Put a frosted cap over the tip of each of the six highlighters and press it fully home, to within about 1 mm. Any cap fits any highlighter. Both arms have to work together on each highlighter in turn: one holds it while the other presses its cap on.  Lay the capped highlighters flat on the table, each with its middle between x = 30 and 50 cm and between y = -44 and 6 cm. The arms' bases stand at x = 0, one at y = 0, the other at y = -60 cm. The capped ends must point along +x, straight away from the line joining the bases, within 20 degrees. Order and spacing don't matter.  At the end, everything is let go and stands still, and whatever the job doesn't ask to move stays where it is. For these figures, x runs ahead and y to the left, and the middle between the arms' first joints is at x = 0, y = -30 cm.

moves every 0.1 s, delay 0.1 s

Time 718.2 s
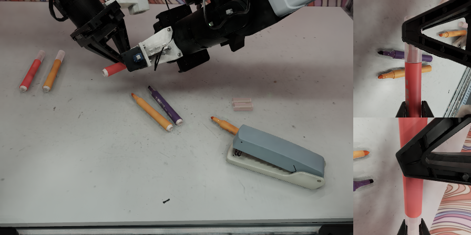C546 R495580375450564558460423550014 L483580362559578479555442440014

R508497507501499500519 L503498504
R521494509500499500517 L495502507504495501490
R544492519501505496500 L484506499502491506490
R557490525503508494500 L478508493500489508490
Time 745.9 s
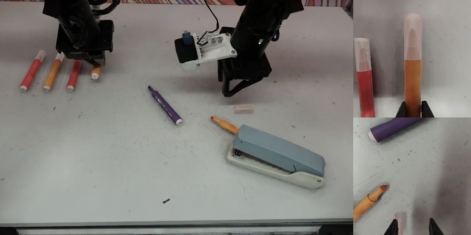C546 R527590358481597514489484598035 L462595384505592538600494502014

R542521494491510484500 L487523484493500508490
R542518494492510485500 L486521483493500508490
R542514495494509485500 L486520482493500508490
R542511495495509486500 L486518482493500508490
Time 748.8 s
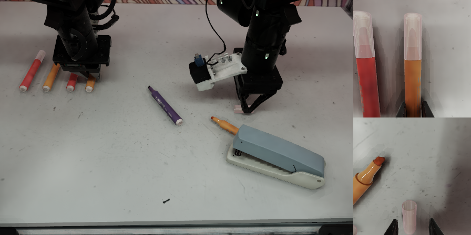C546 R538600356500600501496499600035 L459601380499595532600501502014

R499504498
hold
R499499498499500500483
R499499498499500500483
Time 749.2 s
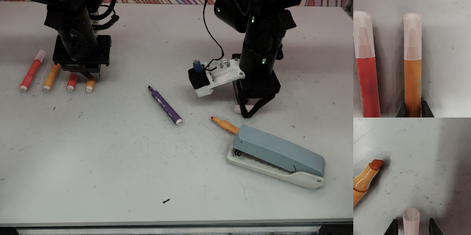C546 R538601356500600500496500600032 L459601380498595532600501502014

R499499498499500500490
R499499498
hold
hold
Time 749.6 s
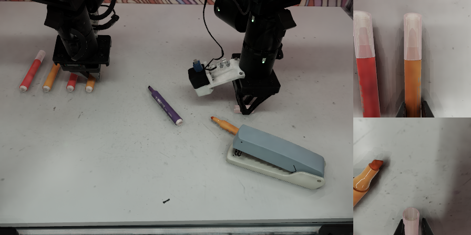C546 R538601356500600500496500600019 L459601380498595532600501502015

R501500498499500500480
R501501499500500500480
R500500500500500500486
R500500500500500500486
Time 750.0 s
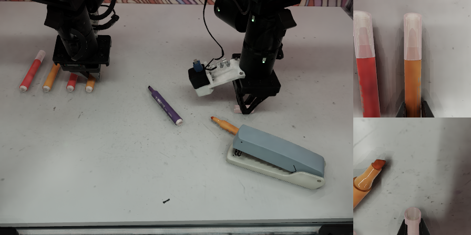C546 R538601356500600499496501600014 L459601380498595532600501502015

R500500500500500500486
L501498501501500500519
L501498501501500500519
R500490500 L500491501501500500516
R500480500 L501485502
R500472505 L508473498501497499500
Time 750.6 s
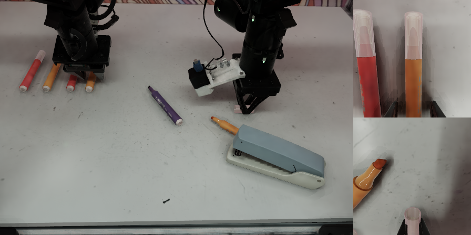C546 R538600356501600498496502600014 L459601379498595531600501502032

R500467509502499500490 L516462494502495498500
R502469519504498501490 L527461487503490497500
R504473527505496500490 L533464482503487496500
R506477533505495500490 L533471479503483496500
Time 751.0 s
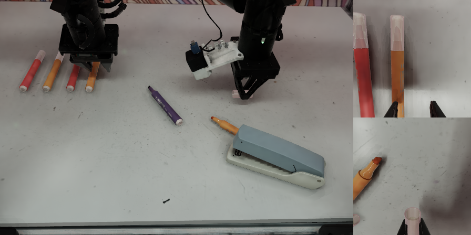C546 R536592361499600501497499600014 L467592377499595532600499506032

R506482536505494499490 L531481477502481496506
R506488535504493498490 L530486478503479496506
R507489535504493497490 L532488479503478496500
R506492524504494497490 L520490487503482497500
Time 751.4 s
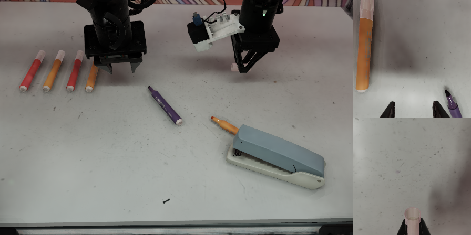C546 R536587372497600506494494600014 L478589370498595532598496518038

R506490525504494497490 L520494488503482497500
R506490527504494497490 L521500485502481498500
R506487537506494498490 L528502481502480498500
R507491528505495498490 L522502485502485499500
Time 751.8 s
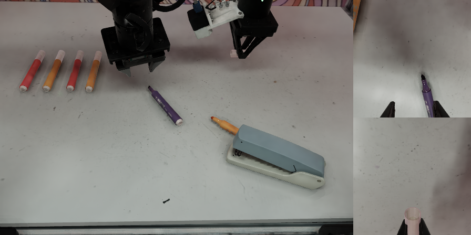C546 R536584381497600509490491599014 L488587366498594534594491532038

R507495514503496498490 L520503485502484500500
R505498503501496497490 L515503488502484500500
R504499501501497497490 L516504489502484501500
R503499503501497498490 L515504487502486501500
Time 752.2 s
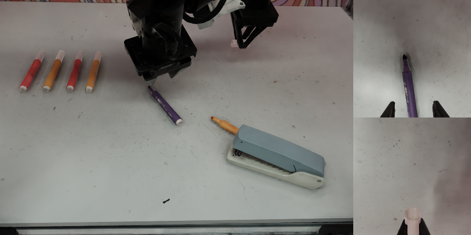C546 R537582385497599510489489599014 L498587360496594535589487544038

R503499503501498498490 L508504491501489502500
R502499503 L500508495500492503500
R502499503 L495511497500494505500
R501500502 L494514497499496506500
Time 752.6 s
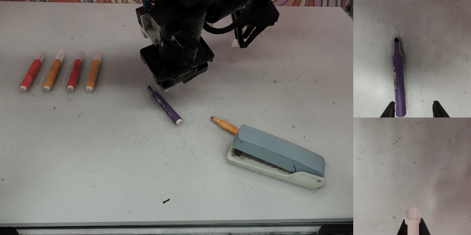C546 R538582386498599511487489598014 L502588358494594534585487550038

L494514498499497506500
L495512498499497505500
L496511498500498505500
L497510498500498505500
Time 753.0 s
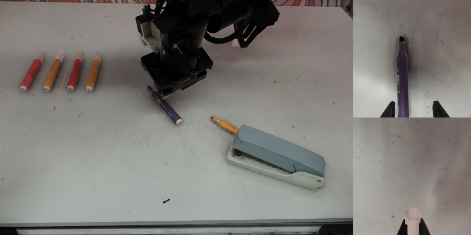C546 R538582386499599511486489598014 L501592358491594532585490552038

L497509498500499504500
L496506499500499504500
L495504499501499503500
L496503499501499503500
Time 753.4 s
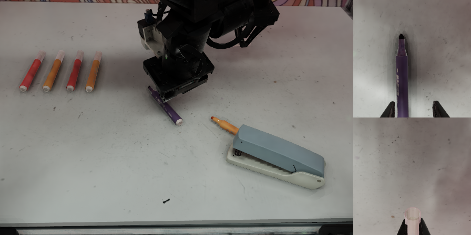C546 R538582386498599511486488598014 L502593357490594532585491553038

L496504499501499503500
L495504499501499504500
L496503499500499503500
L496503499
L497501499
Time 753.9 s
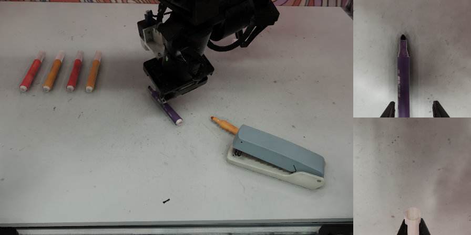C546 R538582386499599511486488598014 L501594357488594532584492553038

hold
hold
hold
hold
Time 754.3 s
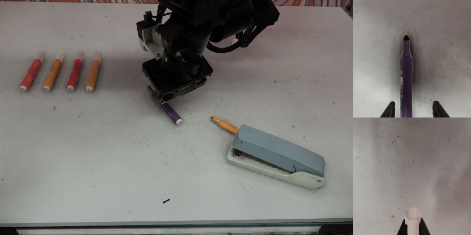C546 R538582386499599511486489598014 L500594357487594532584494554038

hold
L499505499499500501500
L498509498499501502500
L496516497497501504500
L495521497497501505500
L495521497497501505500
L496517497497501504500
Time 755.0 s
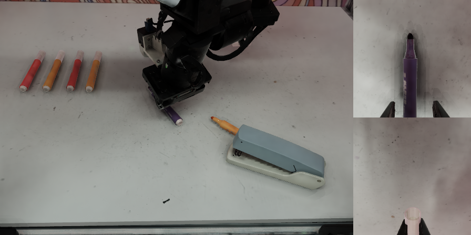C546 R538582386499599511486489598014 L499599356483594529584499554038

L498509498
L499505499
L499502499500500500481
L499502499500500500481
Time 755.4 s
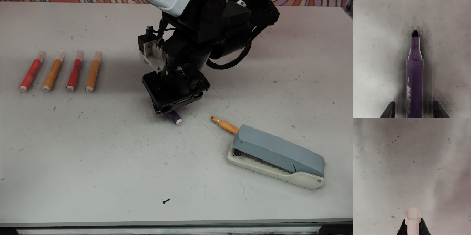C546 R538582386499599511486489598014 L499601356481594528584501554034

L499502499500501500490
L499502499
L499502499
L499502499
